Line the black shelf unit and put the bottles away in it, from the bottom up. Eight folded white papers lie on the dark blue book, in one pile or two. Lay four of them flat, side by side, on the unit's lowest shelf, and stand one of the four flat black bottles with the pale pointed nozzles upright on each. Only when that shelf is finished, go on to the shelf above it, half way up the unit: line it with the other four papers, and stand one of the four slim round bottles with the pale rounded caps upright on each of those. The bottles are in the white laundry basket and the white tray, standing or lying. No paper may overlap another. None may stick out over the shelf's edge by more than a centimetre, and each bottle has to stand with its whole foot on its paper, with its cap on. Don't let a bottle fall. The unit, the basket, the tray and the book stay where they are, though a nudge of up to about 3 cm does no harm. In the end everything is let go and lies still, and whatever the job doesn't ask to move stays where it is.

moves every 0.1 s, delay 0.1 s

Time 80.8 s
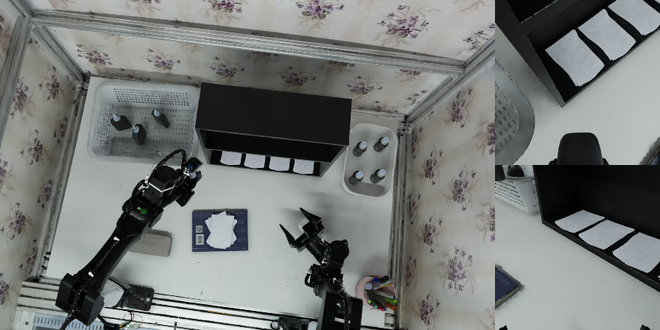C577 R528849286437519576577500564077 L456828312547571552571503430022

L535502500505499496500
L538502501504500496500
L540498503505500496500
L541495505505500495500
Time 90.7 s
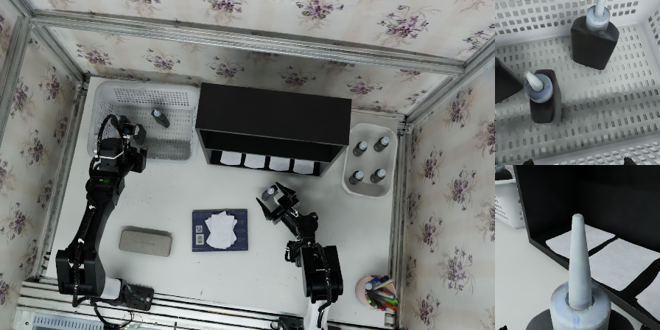C577 R510857308436513576577500564077 L407841339517574565597498477052

L491499514504501500500
L493501512504501499500
L493502510504501499500
L493503509503501499500
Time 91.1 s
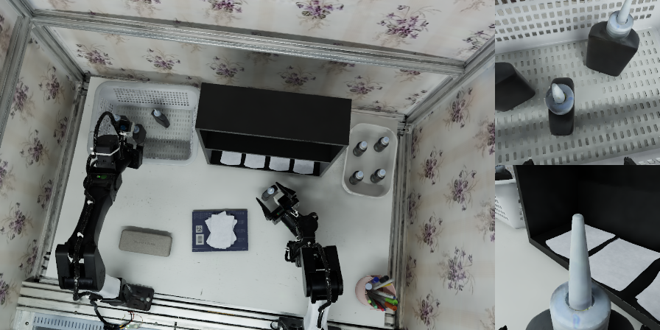C577 R510857308436513576577500564077 L404843343516573566598499478052

L494504508
L495505507
L496505506
L497503506502501500500
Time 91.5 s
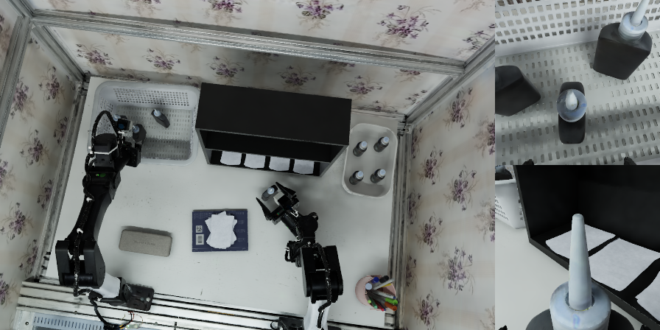C577 R510857308436513576577500564077 L402845344515573567598499478052

L498500505
L498499504
L498500503
L498500502
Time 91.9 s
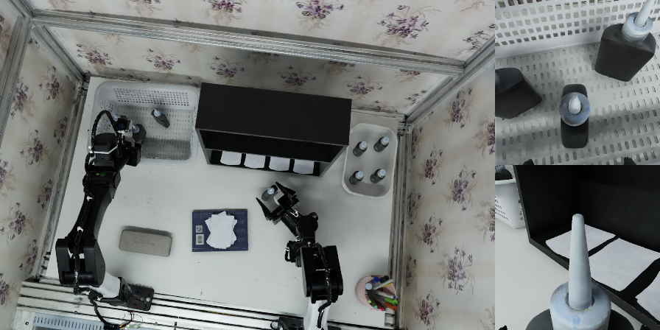C577 R510857308436513576577500564077 L402845345515572568598500478052

L498500502
L498501501
hold
hold
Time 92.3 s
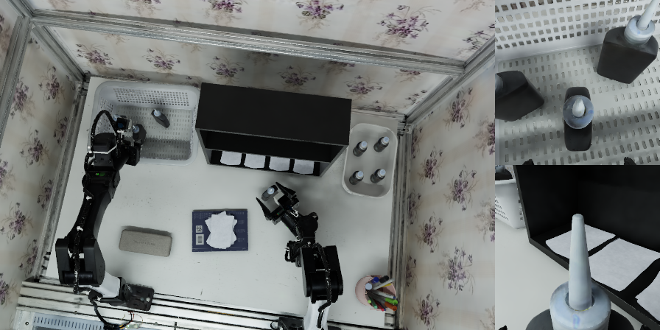C577 R510857308436513576577500564077 L402845346515571568598500478052

hold
hold
L500502499
L500502499
